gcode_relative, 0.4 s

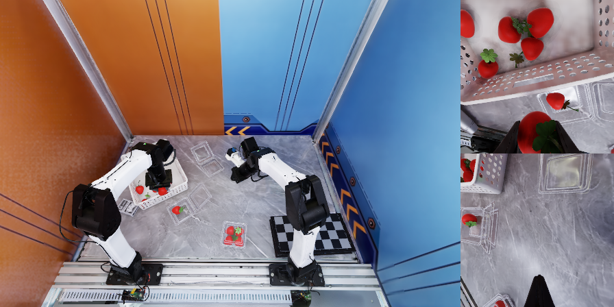R 365 -69 129, 12 54 -83, 62 -69 -36, 0. L 304 239 141, -2 9 -100, 24 -97 -10, 35. Camera -132 -66 892, 65 1 -76, 1 -100 -1

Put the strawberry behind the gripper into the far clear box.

T1 G91 G1 X0.0 Y0.0 Z0.0 A0.0 B0.0 C0.0 S0.6
T2 G91 G1 X-39.7 Y-31.8 Z-7.4 A-0.6 B-2.5 C9.0 S31.3
